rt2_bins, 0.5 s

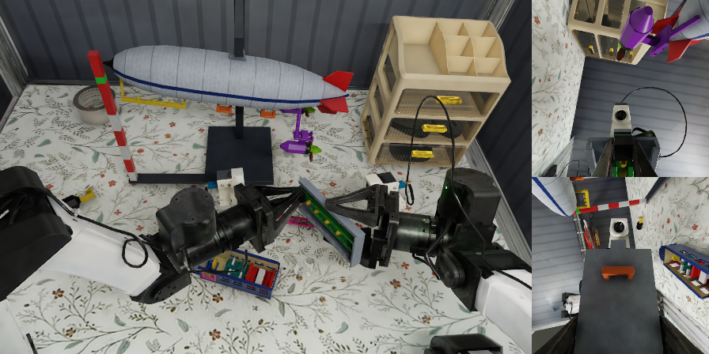R 201 -137 189, 27 95 -14, -17 -9 -98, 66. L 255 -83 176, 49 -87 0, 16 9 98, 15. Camera -122 2 696, 63 -6 -78, -4 -100 5

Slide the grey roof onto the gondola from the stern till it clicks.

0 128 128 128 128 128 128 96 125 126 129 128 128 128 255
